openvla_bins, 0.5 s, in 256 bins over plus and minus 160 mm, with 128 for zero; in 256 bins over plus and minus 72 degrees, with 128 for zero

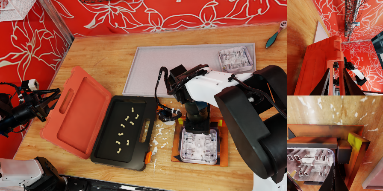R 177 104 716, 26 57 78, 18 -82 54, 2. L -278 -2 741, 83 -49 25, -7 -54 -84, 32. Camera 705, -26 -56 -79

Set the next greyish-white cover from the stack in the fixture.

127 127 129 128 128 128 0 128 128 128 128 128 128 88
